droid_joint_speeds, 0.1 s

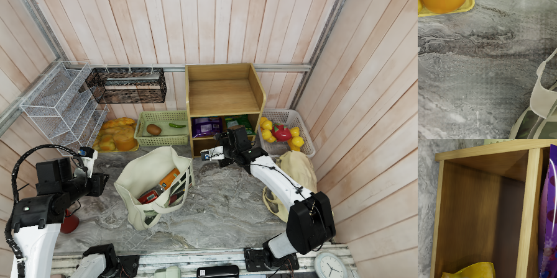R joints 23 86 69 -22 -8 -83, 396 -115 207, 65 43 -63, 64 13 75, 90. L joints 7 48 67 -63 9 10, 231 306 274, 71 -7 -70, -11 -99 -2, 40. Camera -119 -55 879, 64 -3 -77, -4 -100 0

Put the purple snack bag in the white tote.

[-0.02, 0.15, -0.03, 0.30, 0.01, -0.02, 0.03, 0.18, 0.03, -0.05, 0.20, -0.05, -0.07, 0.57]
